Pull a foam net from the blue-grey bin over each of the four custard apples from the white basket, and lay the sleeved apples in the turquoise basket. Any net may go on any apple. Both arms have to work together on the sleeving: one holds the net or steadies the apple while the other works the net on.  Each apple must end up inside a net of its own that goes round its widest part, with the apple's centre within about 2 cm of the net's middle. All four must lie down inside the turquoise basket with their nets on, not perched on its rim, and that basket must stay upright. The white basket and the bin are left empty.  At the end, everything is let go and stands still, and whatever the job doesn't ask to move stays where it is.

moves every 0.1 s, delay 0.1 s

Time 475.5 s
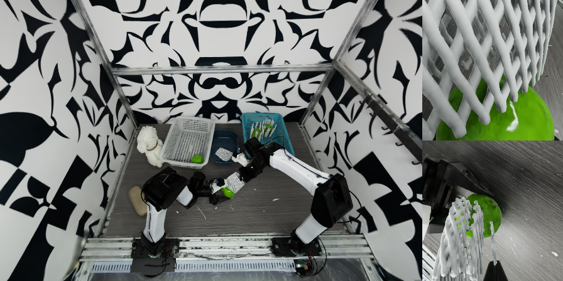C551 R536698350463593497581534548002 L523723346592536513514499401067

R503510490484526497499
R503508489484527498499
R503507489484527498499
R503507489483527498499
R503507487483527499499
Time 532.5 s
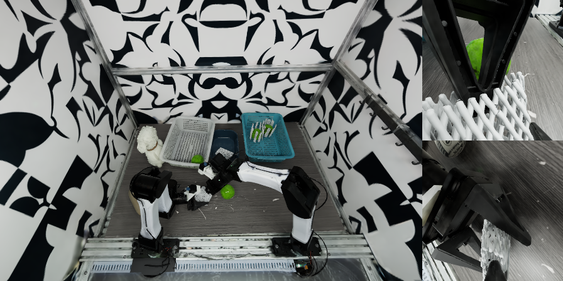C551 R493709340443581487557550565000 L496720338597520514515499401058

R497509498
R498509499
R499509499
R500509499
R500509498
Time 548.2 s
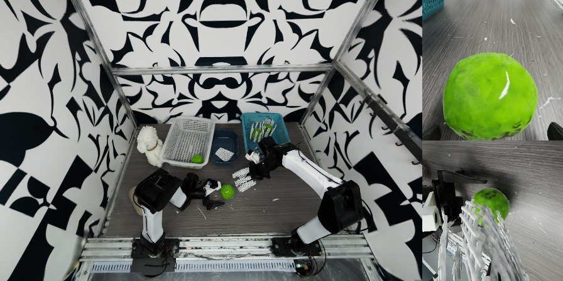C551 R540692348443582492581557511000 L516723342592537511513497401091

L511498510
L511499509
L510498509
L508498508
L505497509
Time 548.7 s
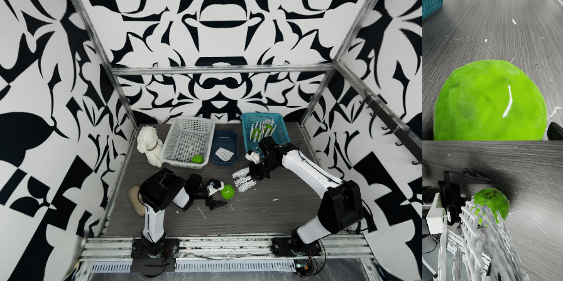C551 R540692348443582492581557511000 L519724343592537512514498401091

L504496508
L503496507
L503496507
L503496507
L503497506
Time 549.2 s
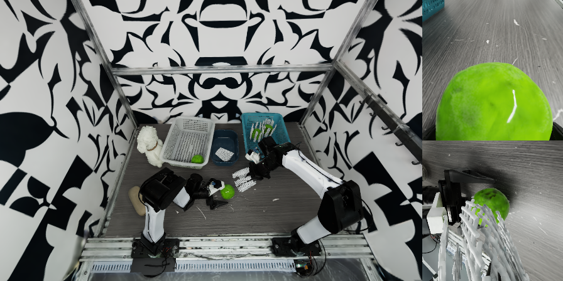C551 R540692348443582492581557511000 L520724344592536513514499401091

L502498503
L500500501
hold
L500500500499500500468
L500501500499500500468
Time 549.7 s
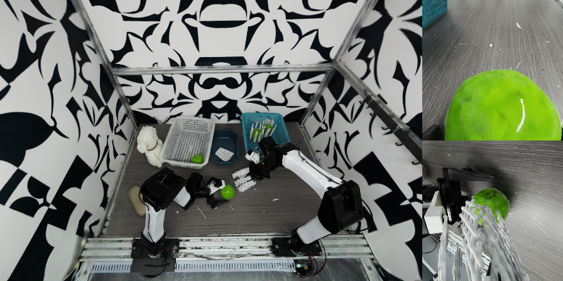C551 R541692348443582492581557511000 L520723345592536514515499401076

L500500500499500500483
L500500500500501500493
L500500500500501500493
L500500500500501500493
R499506497 L500501499500501500504
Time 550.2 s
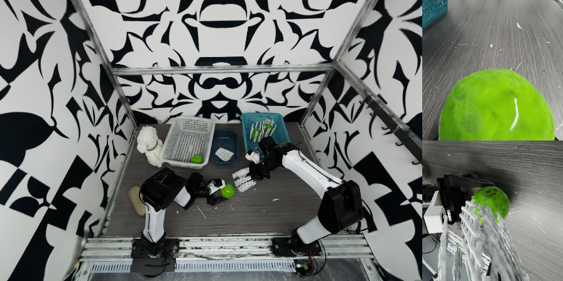C551 R541692348443582492581557511000 L520723345592535514515499401066

R497511496500500499500 L499501498
R496514495 L499501498
R497508499
R497505501502501499500 L500500498
R498504501 L500500498
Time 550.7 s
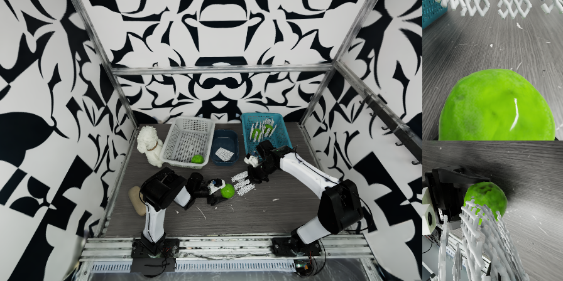C551 R540697346445583490582556511000 L520723345593536513515499401066

R497505500
R498506499
R497505500501501499500
R498504500
R498501501
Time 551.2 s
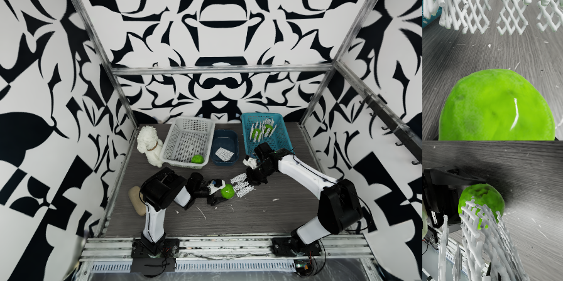C551 R539700345446584490583555512000 L521723345593535513514499401066

hold
hold
hold
hold
hold
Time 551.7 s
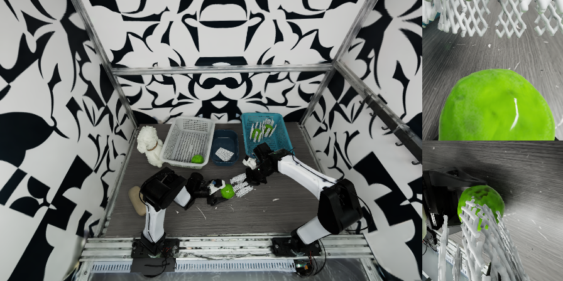C551 R539700345446584491583554511000 L521723345593535513514499401066

R496504501505494501514
R493509503510486502508
R490512505514480503505
R489514508516477504500
R488515509517475504500
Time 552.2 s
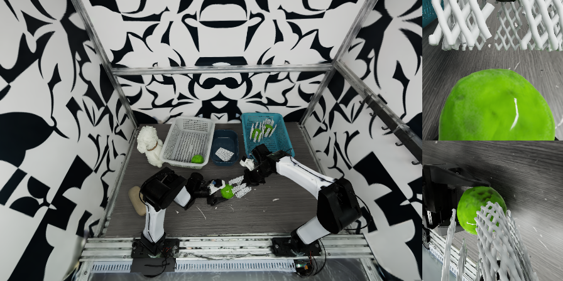C551 R536703345446584491580554527007 L521723345593535513514499401066

R487515508518474504500
R489511504509487503500
R492508501500501502500
R495505499493512500500
R496504497488518500500
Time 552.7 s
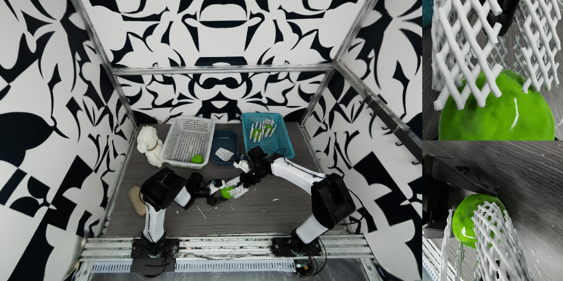C551 R533708346445583491574553541007 L521723345593535513514499401066

R496502496486521499500
R496502495484523499500
R496501495484524499500
R496500494484524499500
R496499495484525498500
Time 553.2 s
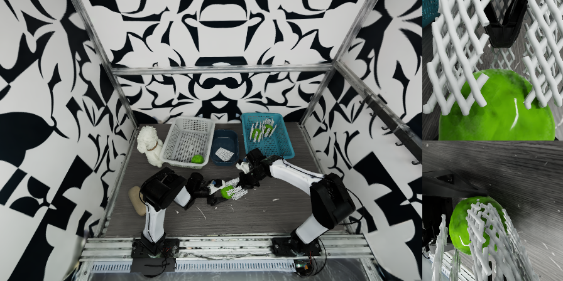C551 R532710344445583490583555506007 L521723345593535513514499401066

R495498495484525498500
R495497496485525499500
R495496497485525499500
R496496497485525499500
R495495498485525499500
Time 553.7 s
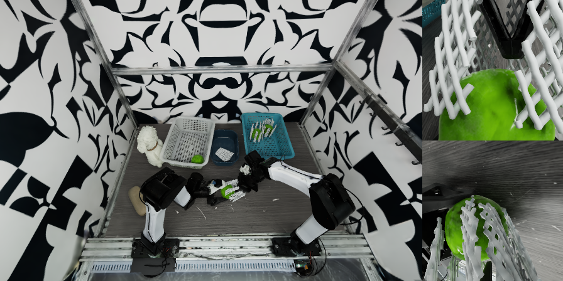C551 R530711342445583490582550471007 L521723345593535513514499401066

R495496498485525499500
R495495498485525499500
R496495500490518499500
R498495501494512500500
R499495501498506500500
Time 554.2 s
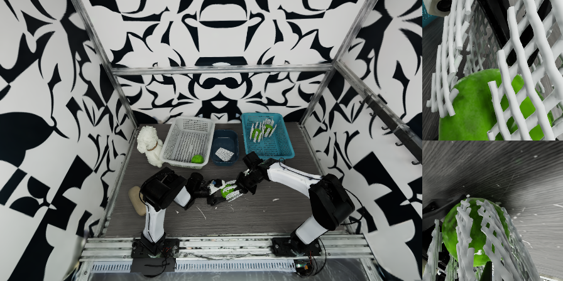C551 R529711341445583490573542446007 L521723345593535513514499401066

R499495502500503500500
R500495501
R500495502
R500495502
R500495501
